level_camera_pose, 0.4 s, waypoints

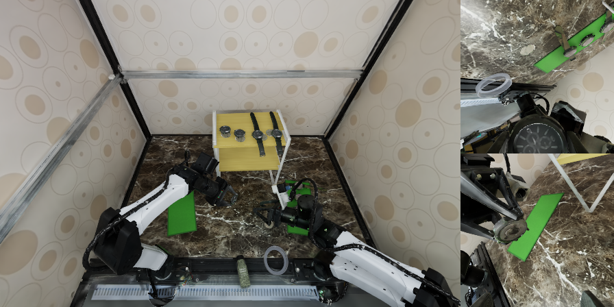R 120 693 304, -86 30 42, 51 60 61, 67. L 11 686 337, 73 68 -7, 50 -47 72, 43. Camera 876, 1 77 64, 100 -1 0
R530673326414530542551560561067 L503672334573568493550453572043

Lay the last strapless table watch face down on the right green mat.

R520661325406502534531551580068 L502664332590542489533451581038
